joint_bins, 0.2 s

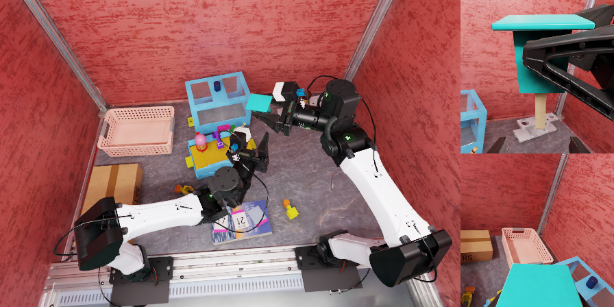R joints 15 71 73 -10 -50 -21, 310 -92 414, 44 89 -9, 87 -40 28, 44. L joints -68 91 60 43 -42 -6, 270 -83 344, 88 -44 15, -47 -86 22, 44. Camera -119 4 887, 53 -1 -85, -6 -100 -2

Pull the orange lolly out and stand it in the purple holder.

128 128 126 129 127 128 95 128 128 128 128 128 128 128
